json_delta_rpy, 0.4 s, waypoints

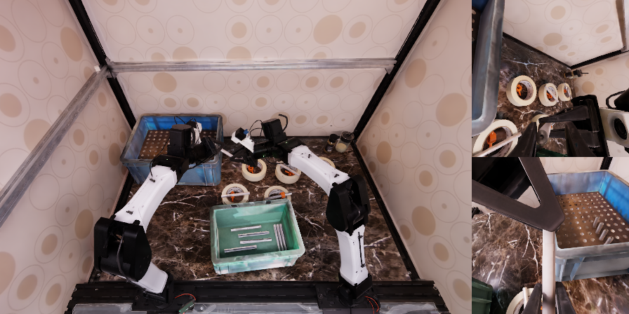R 429 72 225, 10 90 -42, 99 -13 -4, 11. L 434 127 275, 64 -63 -43, -10 -63 77, 31. Camera -126 66 886, 64 0 -77, -1 -100 0

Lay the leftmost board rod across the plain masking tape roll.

{"right": {"position": {"x": 15.2, "y": -27.4, "z": -28.2}, "rotation": {"roll": -5.7, "pitch": 1.6, "yaw": -3.6}, "grip": 0.00}, "left": {"position": {"x": 8.7, "y": 35.2, "z": -3.7}, "rotation": {"roll": 7.8, "pitch": -0.9, "yaw": 1.2}}}
